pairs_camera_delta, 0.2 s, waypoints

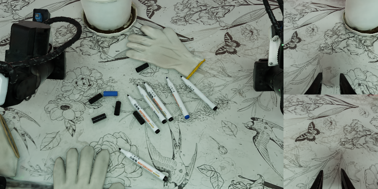R 303 -66 770, 10 -32 94, 99 -3 -11, 29. L -220 -95 780, -2 -34 94, 100 6 4, 28. Camera 703, 0 -51 -86

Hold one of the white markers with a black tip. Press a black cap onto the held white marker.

R: position x=-32 y=+17 z=-1 rotation rx=-12.9 ry=-1.7 rz=-8.7 grip=-1 | L: position x=+26 y=+33 z=-7 rotation rx=-14.8 ry=-1.6 rz=-1.1 grip=-1
